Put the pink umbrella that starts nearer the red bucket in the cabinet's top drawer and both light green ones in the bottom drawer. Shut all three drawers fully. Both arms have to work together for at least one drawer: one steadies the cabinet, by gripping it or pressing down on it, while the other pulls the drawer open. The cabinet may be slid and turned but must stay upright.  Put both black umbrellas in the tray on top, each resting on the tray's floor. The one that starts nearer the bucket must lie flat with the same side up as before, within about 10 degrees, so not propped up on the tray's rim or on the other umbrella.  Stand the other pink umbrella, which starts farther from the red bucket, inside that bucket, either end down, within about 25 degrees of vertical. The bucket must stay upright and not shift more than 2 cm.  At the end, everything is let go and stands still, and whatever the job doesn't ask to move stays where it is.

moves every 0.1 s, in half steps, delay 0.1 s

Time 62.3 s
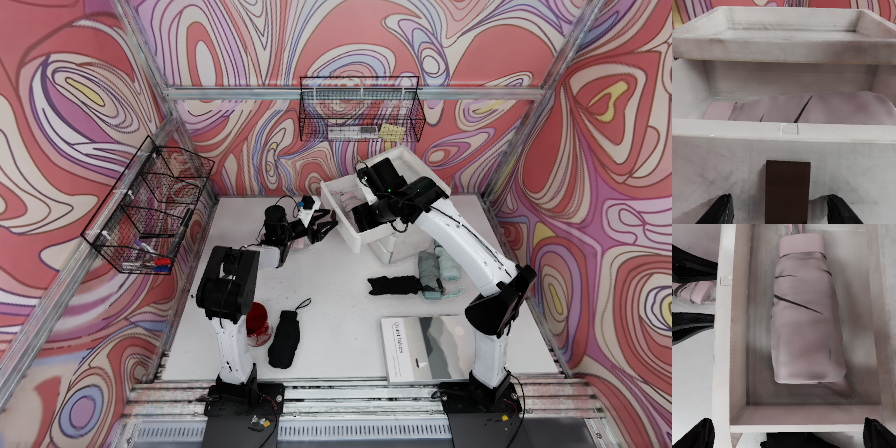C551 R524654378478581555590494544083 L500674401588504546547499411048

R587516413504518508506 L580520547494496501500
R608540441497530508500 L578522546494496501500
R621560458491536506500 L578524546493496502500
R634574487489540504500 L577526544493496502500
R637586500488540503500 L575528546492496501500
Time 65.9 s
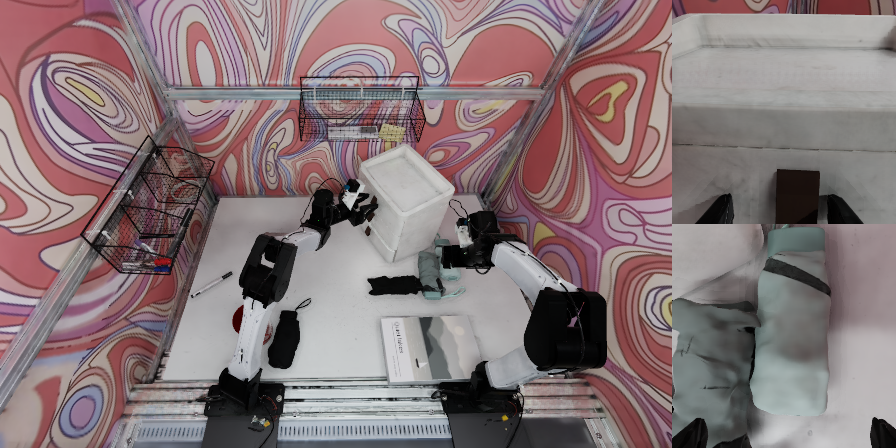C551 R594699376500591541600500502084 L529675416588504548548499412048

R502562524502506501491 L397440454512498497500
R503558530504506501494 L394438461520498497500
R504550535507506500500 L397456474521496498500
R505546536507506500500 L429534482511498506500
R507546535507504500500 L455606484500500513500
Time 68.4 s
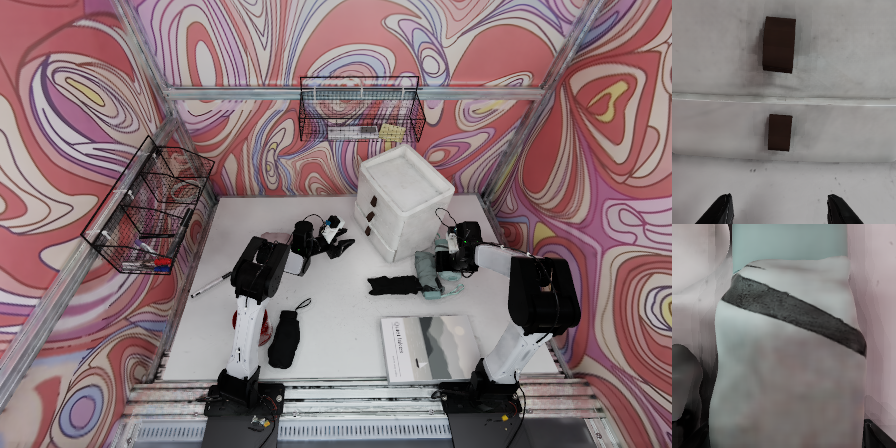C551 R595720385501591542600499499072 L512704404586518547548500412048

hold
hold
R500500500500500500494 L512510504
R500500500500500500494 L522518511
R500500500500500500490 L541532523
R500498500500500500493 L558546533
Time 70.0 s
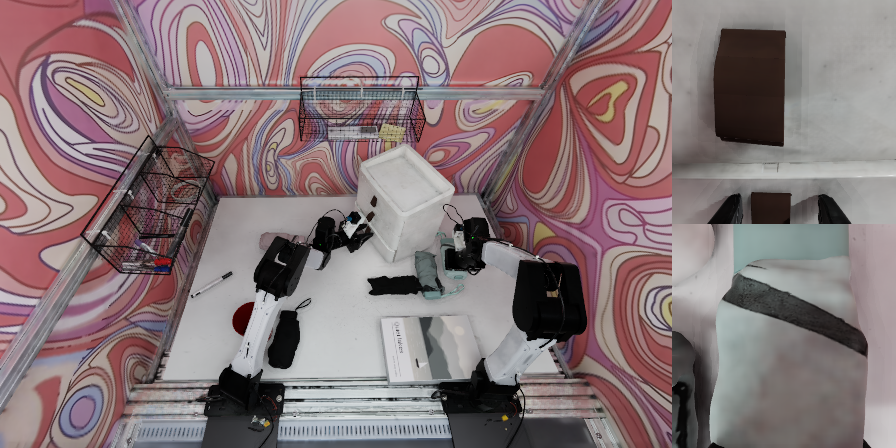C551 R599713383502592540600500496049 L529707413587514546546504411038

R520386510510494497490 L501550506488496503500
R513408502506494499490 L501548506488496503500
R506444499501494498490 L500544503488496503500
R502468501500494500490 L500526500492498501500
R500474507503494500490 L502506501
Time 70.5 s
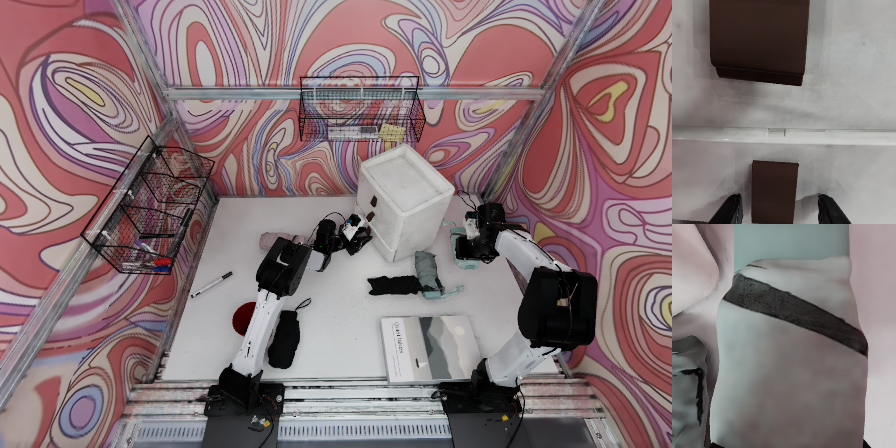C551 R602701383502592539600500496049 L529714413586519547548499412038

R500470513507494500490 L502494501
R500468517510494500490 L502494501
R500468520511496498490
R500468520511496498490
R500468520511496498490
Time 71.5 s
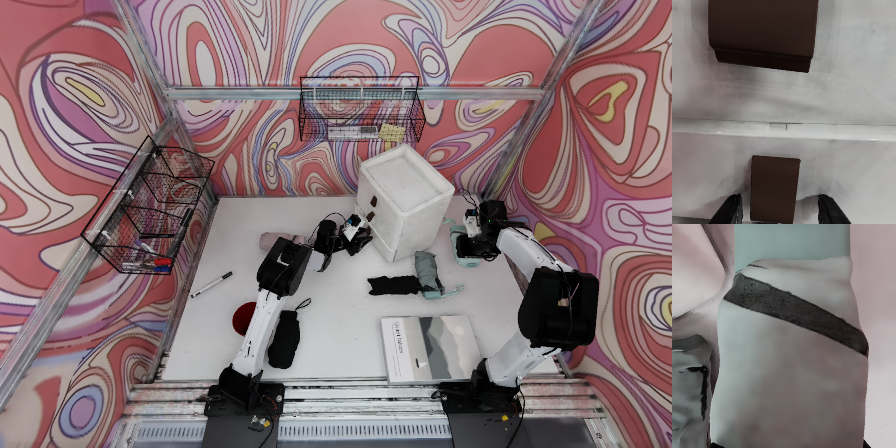C551 R602698385501592540600500499048 L529714414586518547548499412038

R500490503
R500492503
R500494503
hold
hold
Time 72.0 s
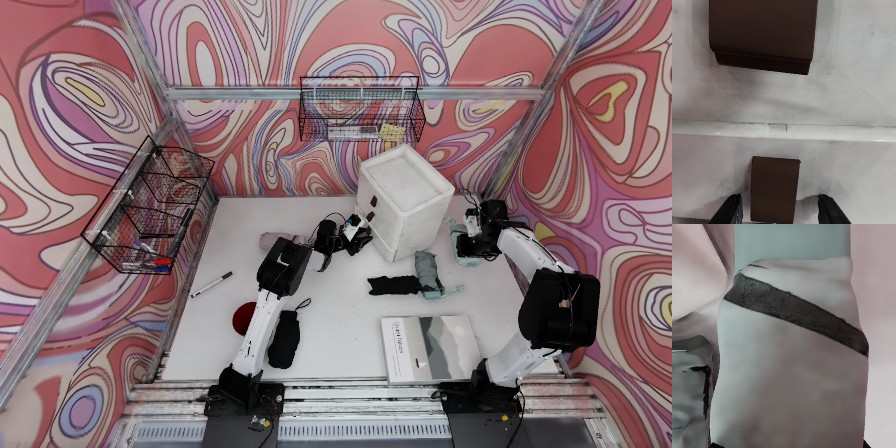C551 R602697385501591541600500499048 L529714414586518547548499412038

hold
hold
L500500500500500500462
L500500500500500500462
L501502496500502500481
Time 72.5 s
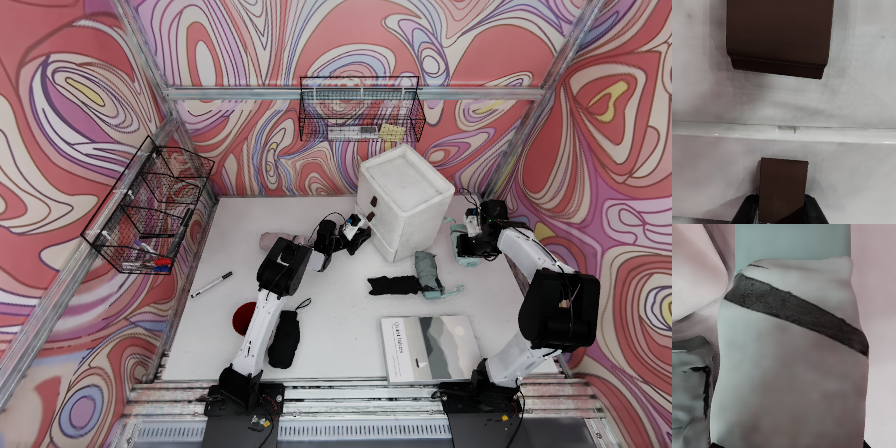C551 R602697385501591541600500499048 L529713414586518548549500413020

L501502496500502500481
L502502497500502500481
L490474493504502498490
L480448490510502497490
L455450479510502497490
L438454469508502499490
L429464462507504500490
L423472460507504500490
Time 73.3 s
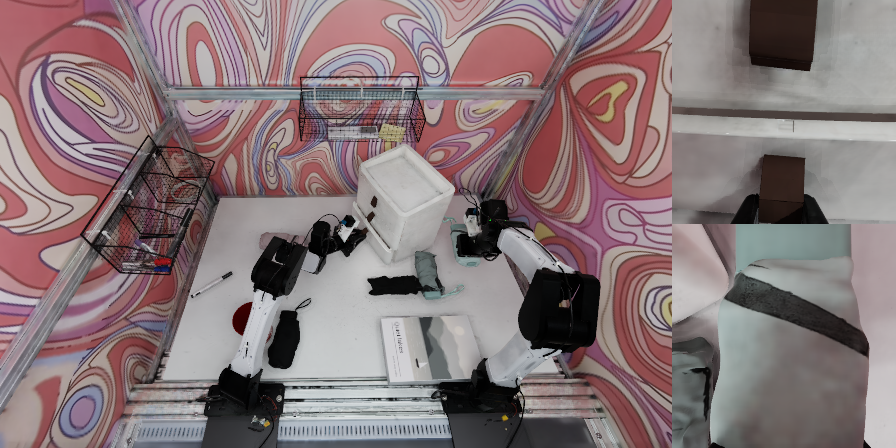C551 R602697385501591541600500499048 L521712410586517549550500413020

L421470462508504499490
L420470460508504499490
L420470460508504499490
L417470461508504499490
L417472461507504500490
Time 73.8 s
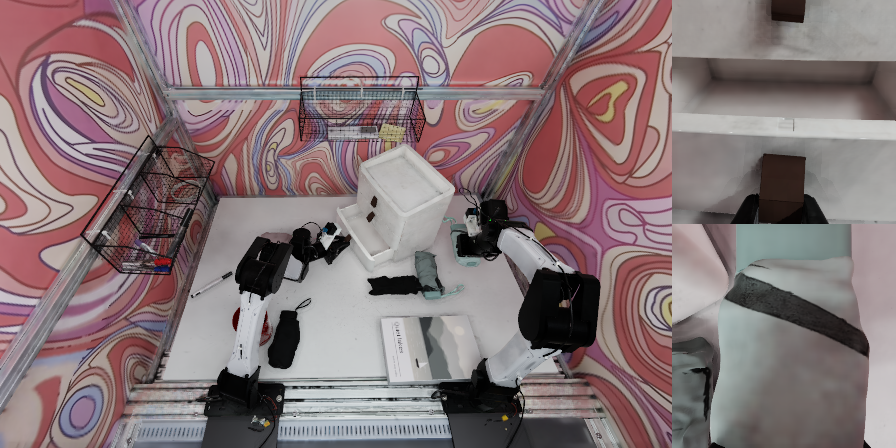C551 R602697385501591541600500499048 L508712403586517549550500413020

L415472460507504500490
L423474466507504500490
L434476468507504500490
L457494478503504500490
L475512484497502500490
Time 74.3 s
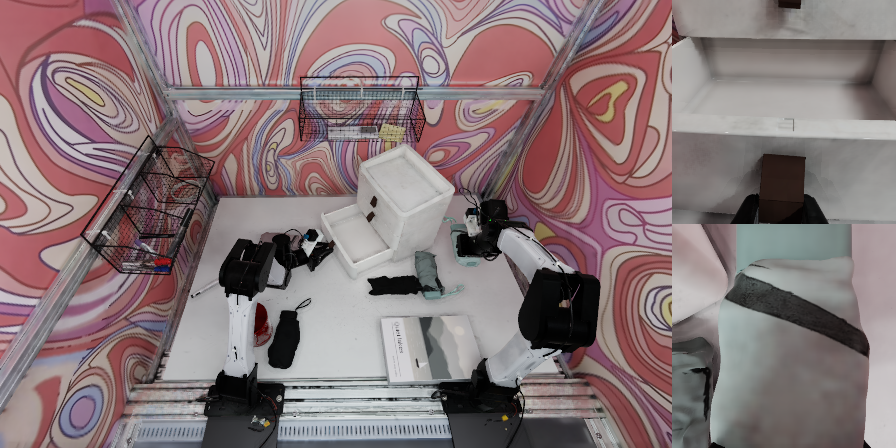C551 R602697385501591541600500499048 L493712396586517548549500413020

L487508490
L492508491
L492508491
L492508491
L492508491
L492508491
L492508491
L493508492
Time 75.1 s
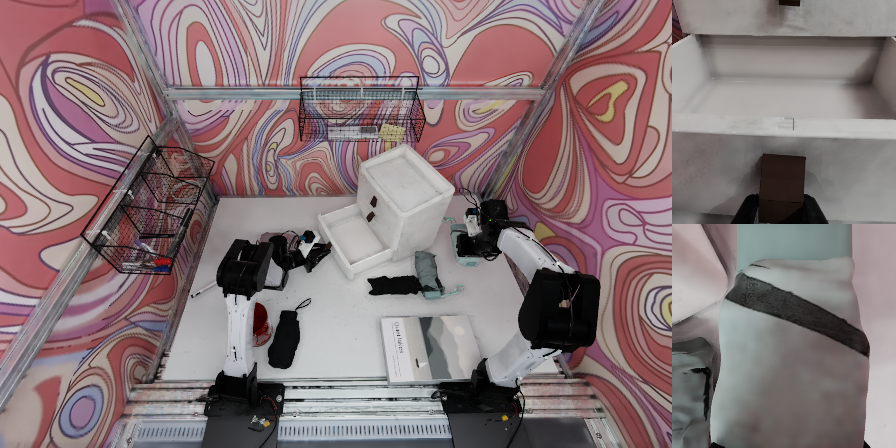C551 R602697385501591541600500499048 L492713396586517548549500413020

L496506495
L496508495
L496508495
L499508494
L499506494
L500506497
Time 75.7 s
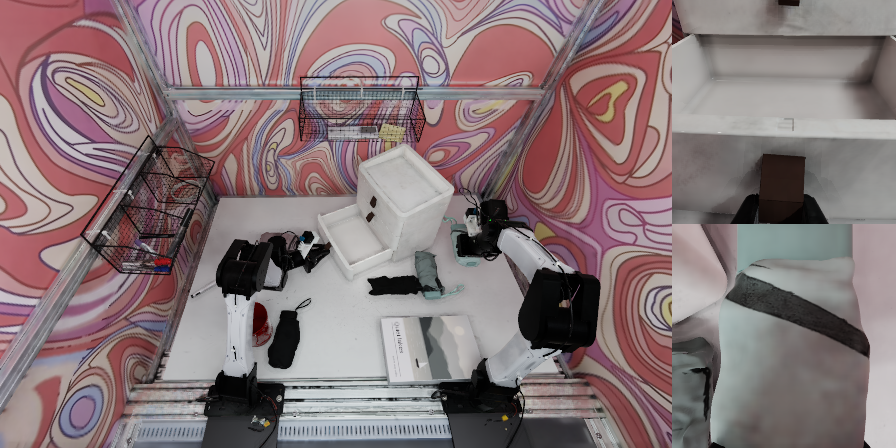C551 R602697385501591541600500499048 L492713396586517548548501412020

L500506497
L500506497
L500506497
L500506497
L500506497
L500504497
L500504497
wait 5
R490496480 L500500500498500499529
R480490460503500500490 L500502500498500499529
R461492421 L502498501500500500523
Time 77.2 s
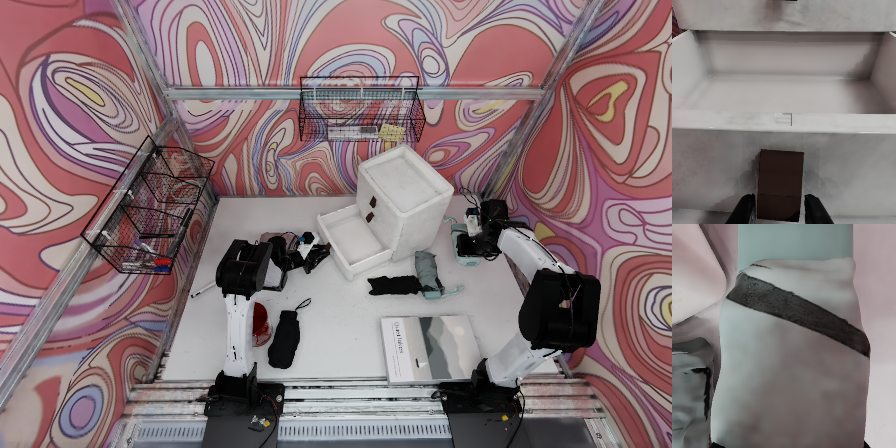C551 R602696385501591542600500499048 L491715394587519546548498412036

R448502392 L502478517511498498500
R427512376496500499490 L485466514516496499500
R418516372494498495490 L468456506516496499500
R408520379494494488490 L457454498516498499500
R404520391496492482490 L453454490516498499500
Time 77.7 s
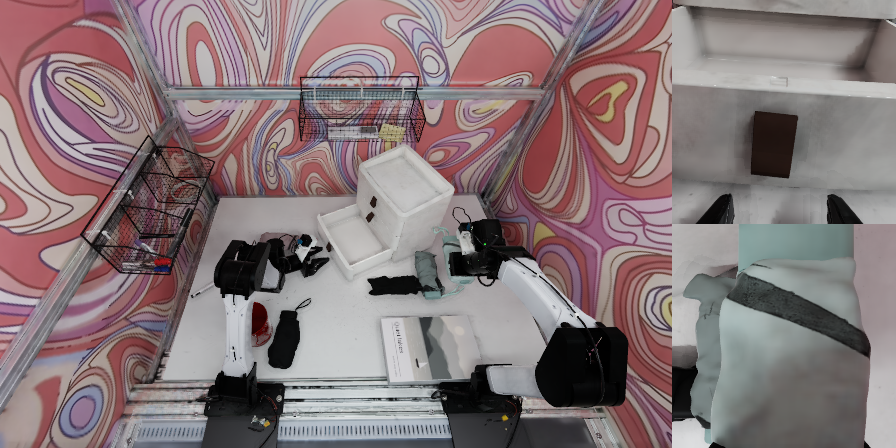C551 R588692365498588547600500505048 L488716392586520546548494412047

R394528414496488472490 L473466493514502501500
R393536433497486463490 L491482496512502501500
R390534461502484457490 L501486498510502503500
R391528482509484452490 L503486502510502503500
R397512521515486454490 L503486502510502503500
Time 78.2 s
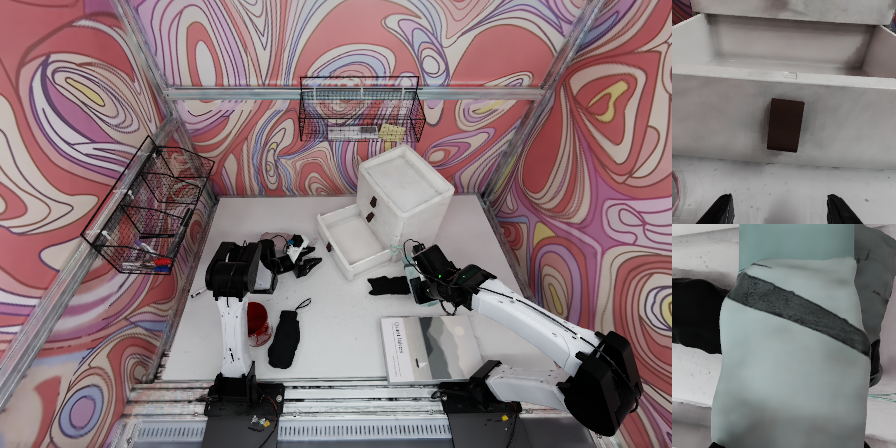C551 R555695349501588548594483530048 L483714391586520547548495413047

R398496547521488458490 L502484504512500501500
R411494576522492464490 L501482506512500501500
R421498590518492466490 L501482506512500501500
R432504612513494470490 L501482506512500501500
R435506624510492473490 L501484506510500500500
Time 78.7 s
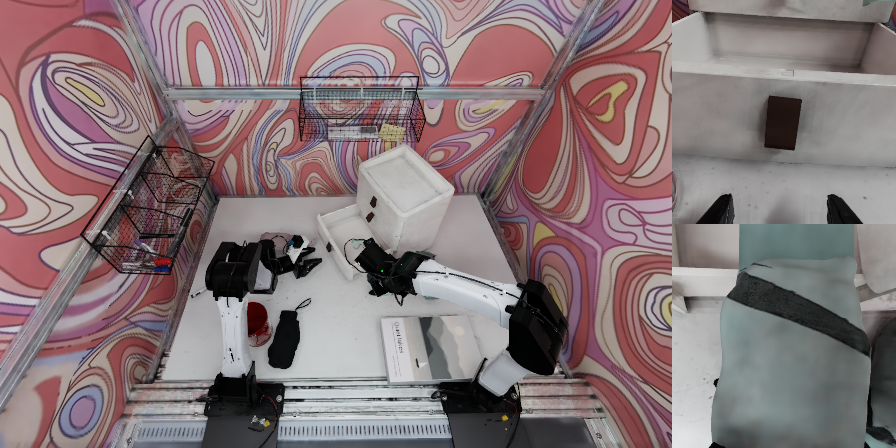C551 R533693361507583556587468537048 L483714391586519546548495412047

R441512633507494473490 L502484504507500500500
R450516637505496474490 L502488504
R458520623502496474490 L502492501
R465522604500494473490 L500494503
R483526570497496473490
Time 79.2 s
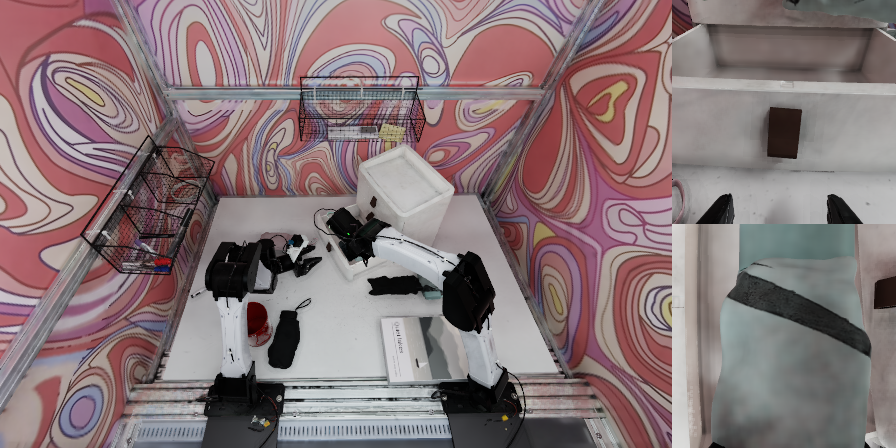C551 R513691392507579561584463538048 L483712391586518547548499412047

R494530548495496474490
R513520520495500476490
R521508505497500480490
R525510496498502483490
R522512497499502484490
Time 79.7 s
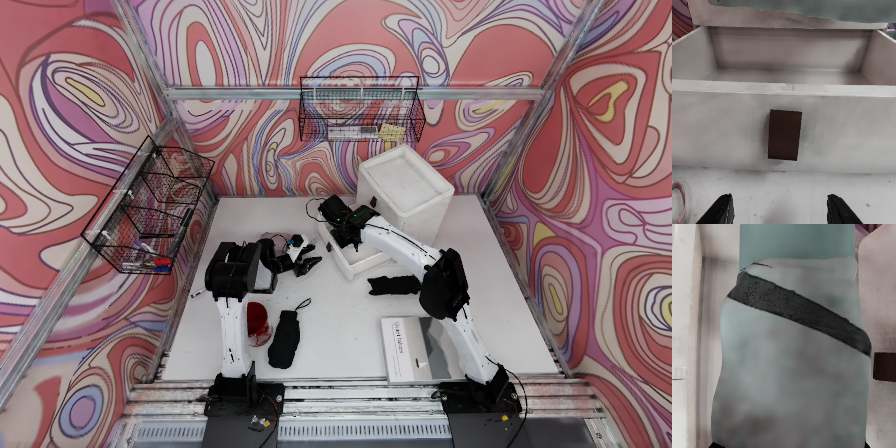C551 R510690398508578562582460541048 L483712391586518547548499412047

R520510500501504486490
R520510500500504487490
R519510501501504488490
R517510500501504488490
R516510502501504488490
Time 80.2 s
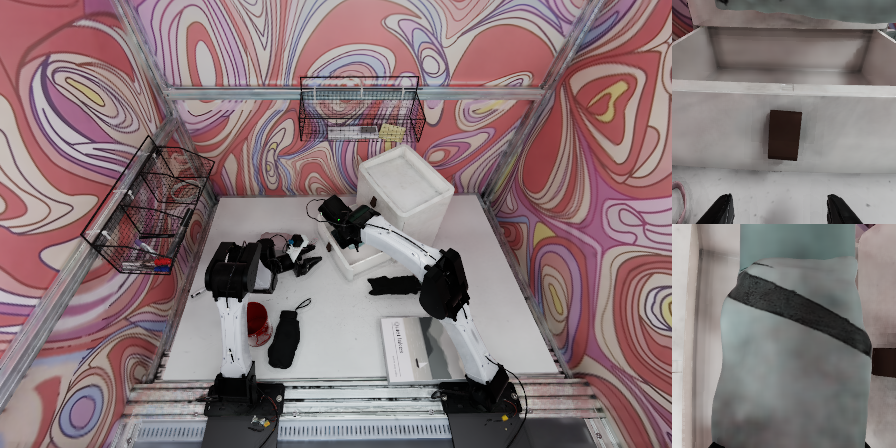C551 R511690398510578561581458541048 L483712391586518547548499412047

R513512500500502490490
R507512500500502493490
R503512500
R500514500
R498514499
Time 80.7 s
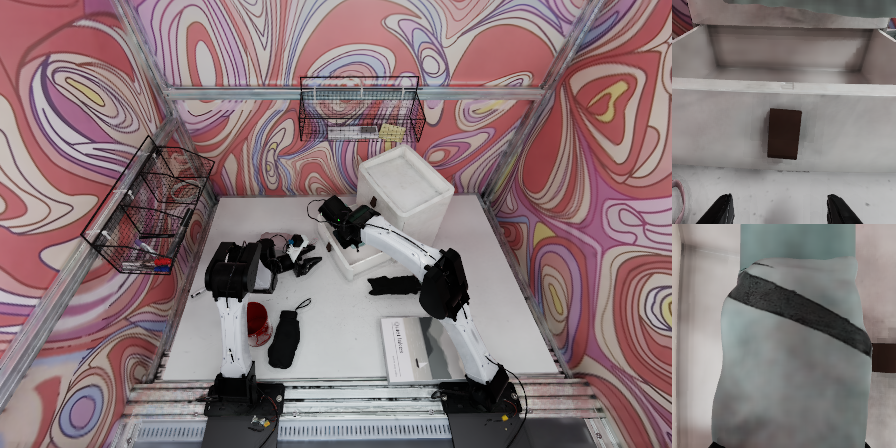C551 R513690398513577562580455539048 L483712391586518547548498412047

R497512498
R497506498
hold
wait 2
R509510504
R516518509
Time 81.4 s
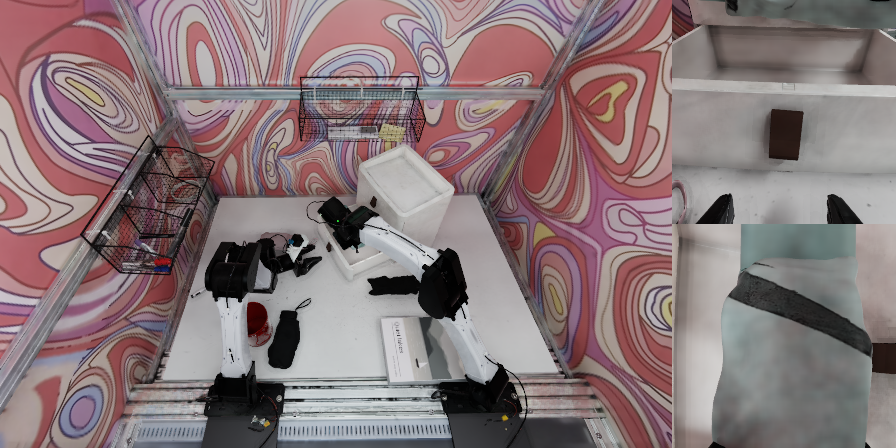C551 R513691398514577562580454539048 L483712391586518547548499412047

R525542513496502499490
R530552520494502501490
R528552526498502503490
R523560522495502504490
R517560520496500505490
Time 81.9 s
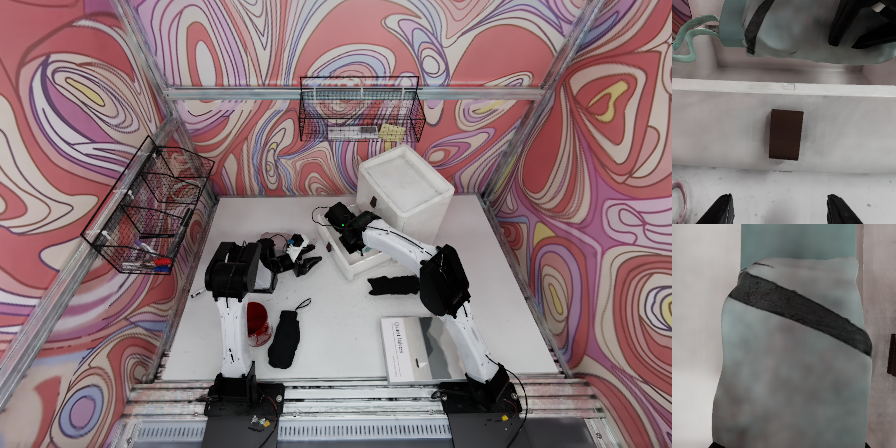C551 R520703400520579558579452539048 L483712391586518547548499412047

R513562520496500505490
R512560517495498504490
R511556516495500504490
R504536511
R498520506
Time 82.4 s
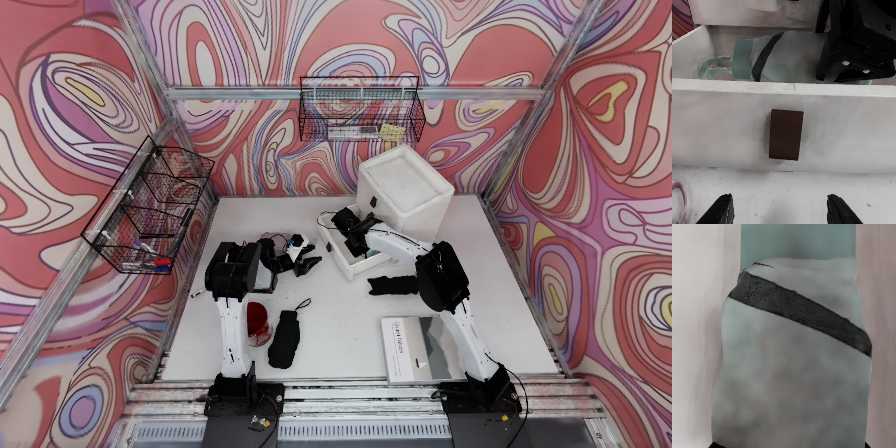C551 R524712403521580556579453539048 L483712391586518547548499412047

R493508502498496506490
R493506500499496504490
R496506499499498504515
R497506498498498503515
R496502499498498503513
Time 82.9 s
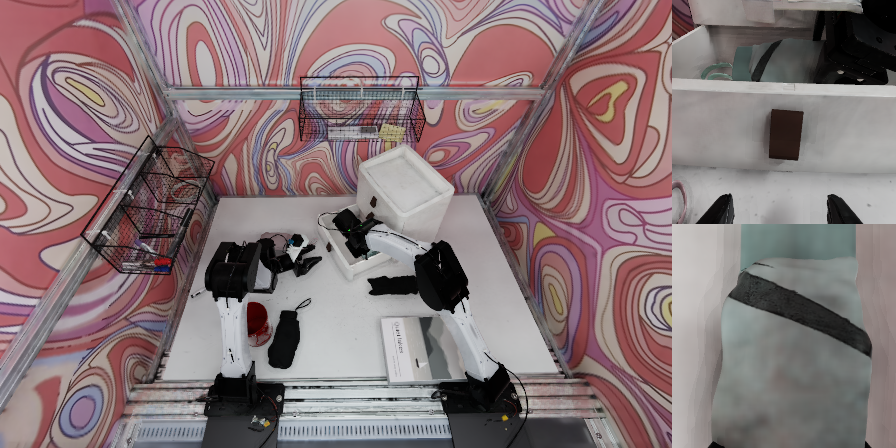C551 R524714404520580556580453539061 L483712391586518547548499412047

hold
R501502496
R501502496
R501500496
R501500496
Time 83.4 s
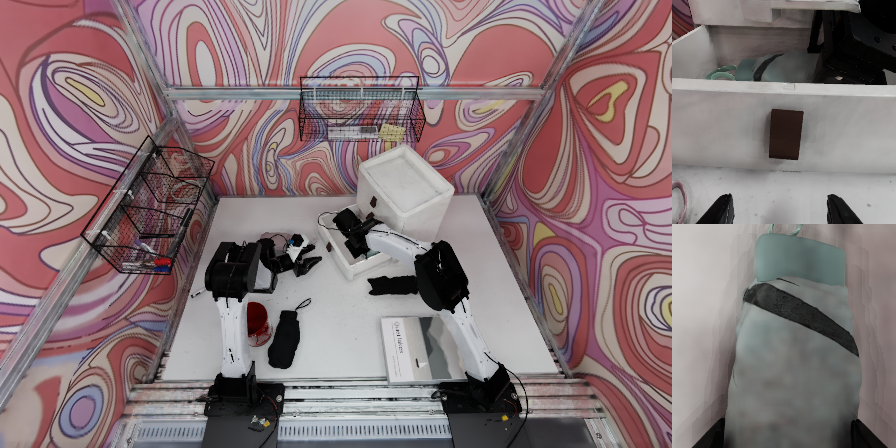C551 R524714404519581556580455539061 L483712391586518547548499412047

R501500496
hold
hold
R490454493505500504500
R480408490511500508500
R467372481514500511500
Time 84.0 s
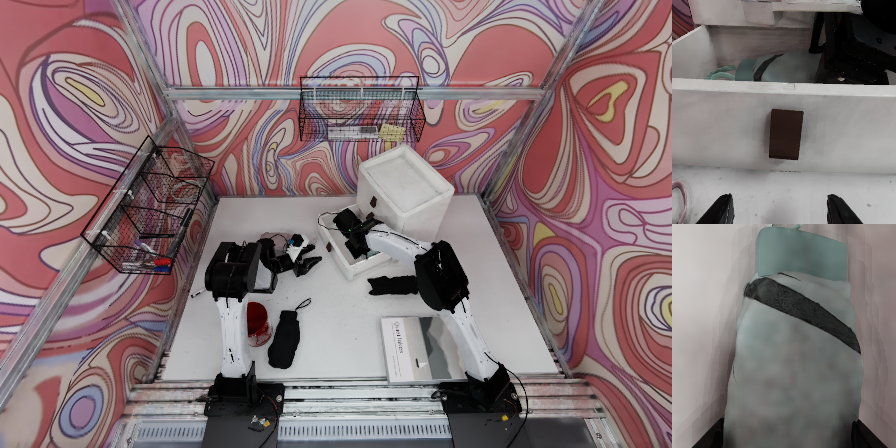C551 R524714403519582555580454540061 L483712391586518547548499412047

R454344478519502514500
R455348464518504516500
R473374450513508512500
R523424415502518517508
R559454390497528525508
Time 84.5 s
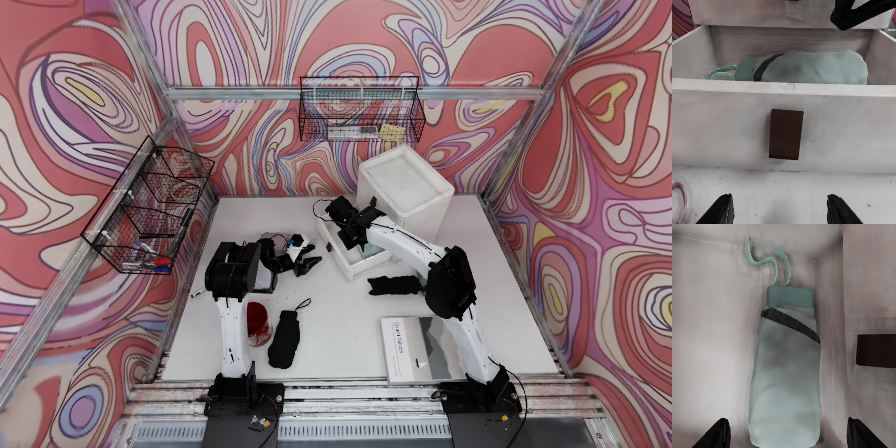C551 R517690396512579560583459538065 L483712391586518547548499412047

R588476364491534536512
R584478360493538547508
R574484360495540554512
R568490361496542556508
R575502389496536549509
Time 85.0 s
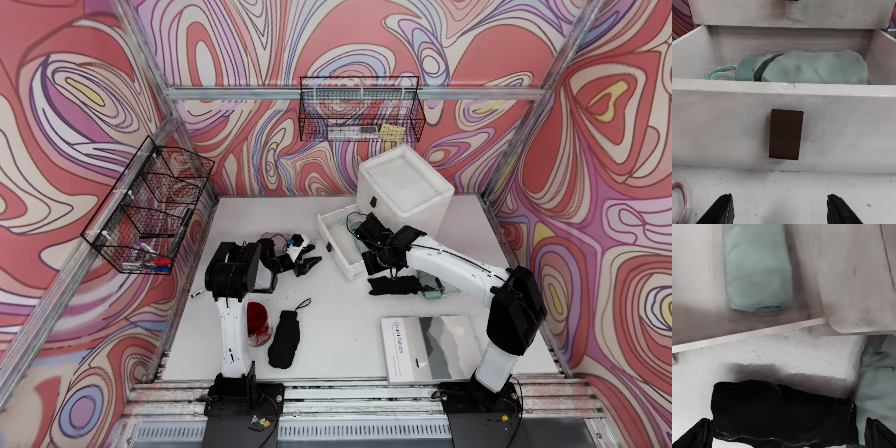C551 R537688368509586550594477524082 L483712391586518547548499412047

R584510418496532542505
R603524482499522529500
R625536530501516518500
R624532555502516521500
R610524557500512527500
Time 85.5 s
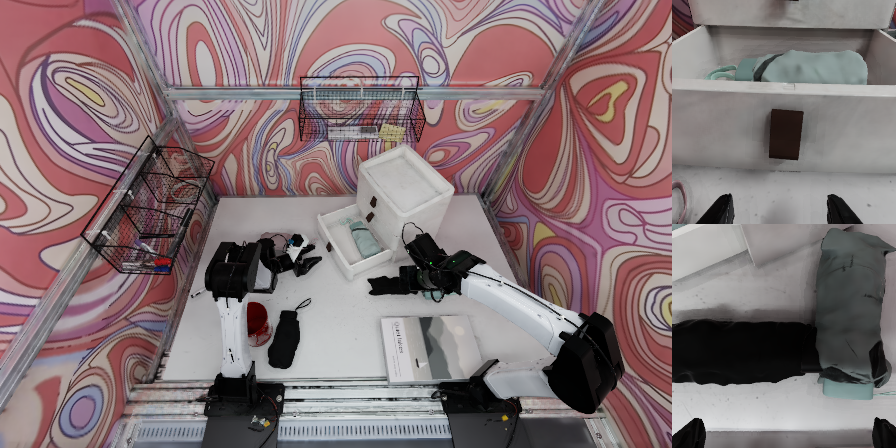C551 R566693357503590544600497501088 L483712391586518547548499412047

R573514546499508529500
R547516537497504528500
R512514521499496519500
R492514511499492512500
R485508506501492506500
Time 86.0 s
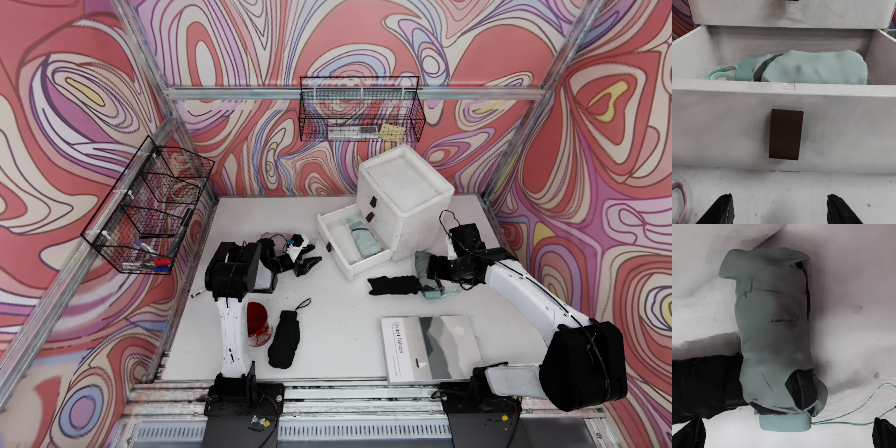C551 R579696363494591542599510492088 L483712391586518547548499412047

R490506507502494504500
R492506507
R495506506
R496508505
R498506503
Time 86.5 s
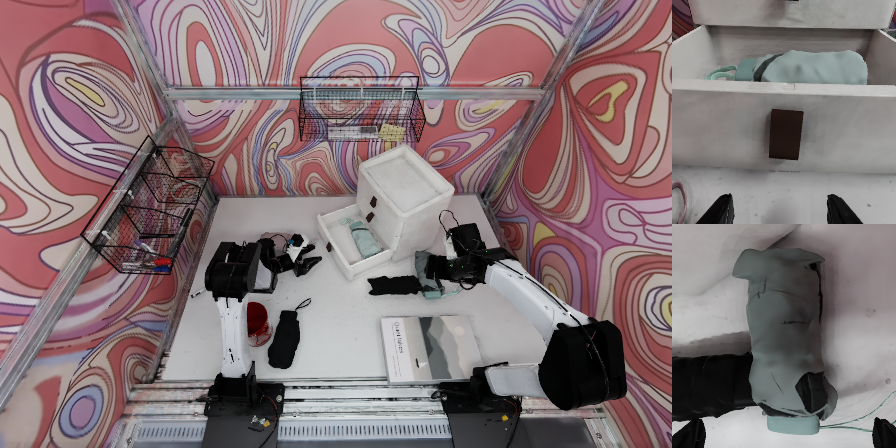C551 R578696364491590542599512494088 L483712391586518547548499412047

R499504502
hold
hold
hold
hold
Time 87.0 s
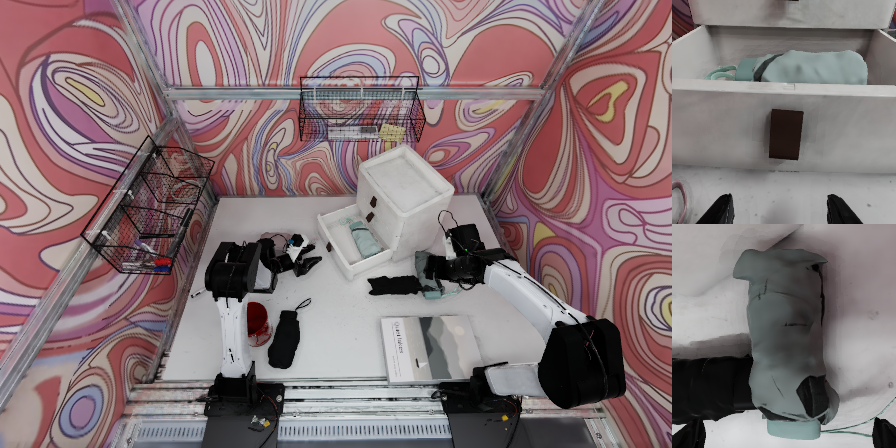C551 R577696364491590542599512494088 L483712391586518547548499412047

R501514516499500502500
R500526530499498504500
R498542546501496506491
R498546556502496507491
R496546556507496508491
R493546552507496508500
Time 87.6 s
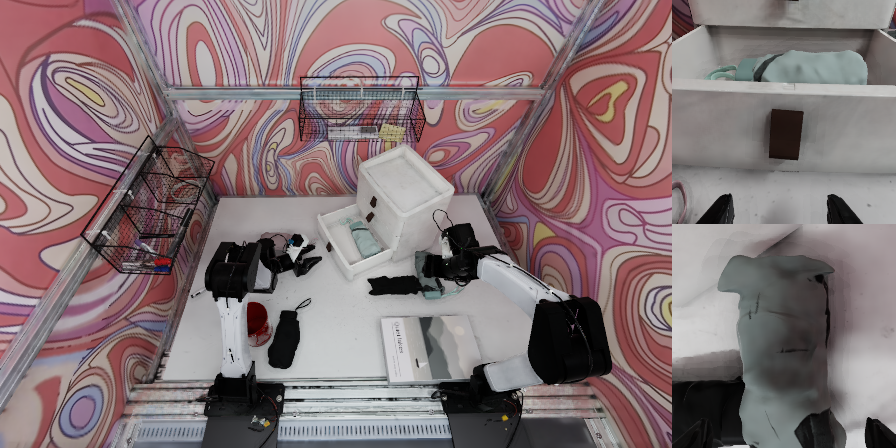C551 R577706370489591539599514495078 L483712391586518547548499412047

R491544543508496506500
R491546536506496505500
R490544527506498505500
R491542523506498502500
R492524517506500502500
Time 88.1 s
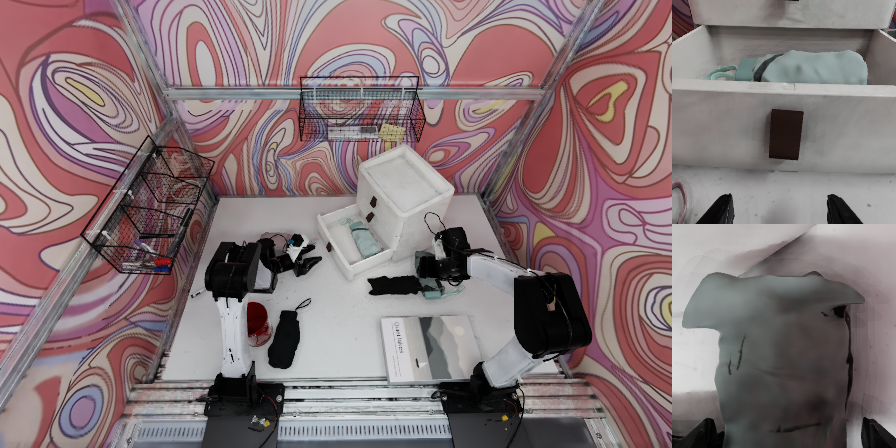C551 R576717375486591540599516497076 L483712391586518547548499412047

R495508514
R499496512
R498496509
R499498504
hold
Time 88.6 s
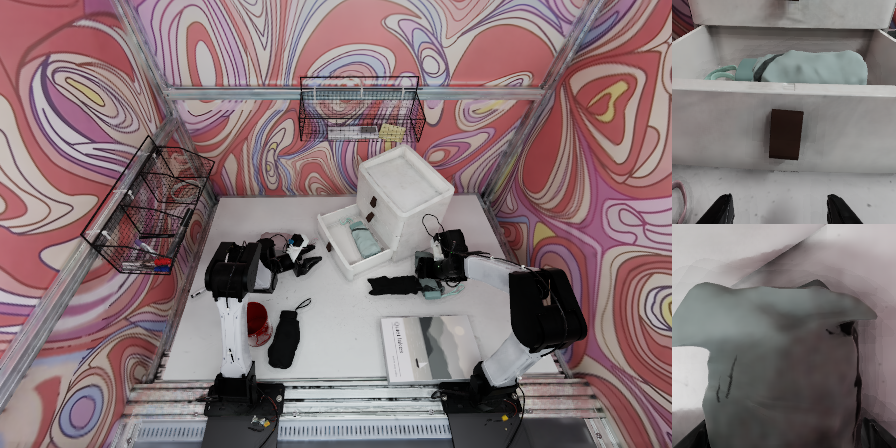C551 R576718377486590542599517498076 L483712391586518547548499412047

hold
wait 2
R500502500500500500492
R500502500500500500492
R500504500500500500487
R500504500500500500491
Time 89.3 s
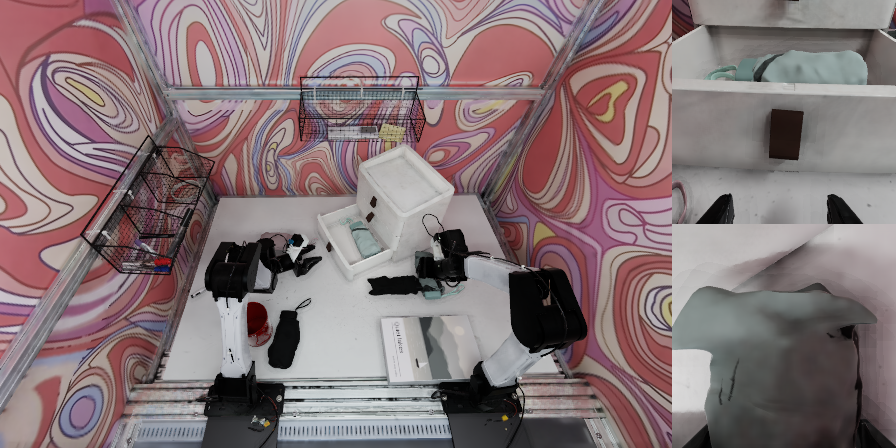C551 R576718377486589542599517498065 L483712391586518547548499412047

R500504500500500500460
R501504498500500500460
R501504498498500499460
R501504498498500499460
R501502498498500499460
